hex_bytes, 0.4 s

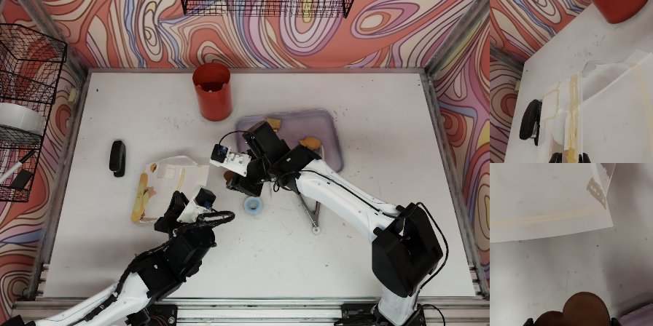R -31 797 295, -60 79 11, 26 7 96, 47. L -162 767 240, -21 33 92, 74 67 -7, 12. Camera 906, 0 92 39, 100 0 0

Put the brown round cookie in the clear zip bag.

90E78AA22892830746868800800800800800800FFF
